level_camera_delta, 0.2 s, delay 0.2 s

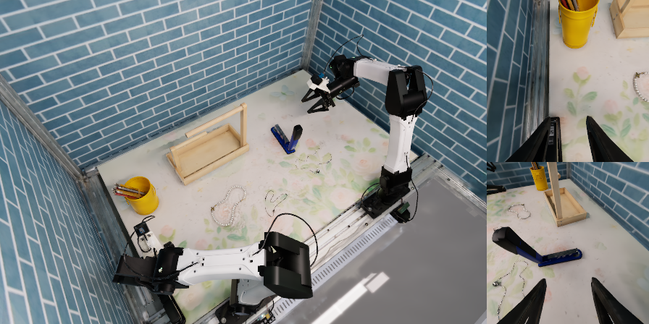R 252 782 834, -82 53 -21, -24 1 97, 60. L -241 801 251, -34 78 52, 85 1 53, 46. Camera 934, 0 81 58, 100 0 0

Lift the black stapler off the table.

R500500500500500500501 L530513440504494501508
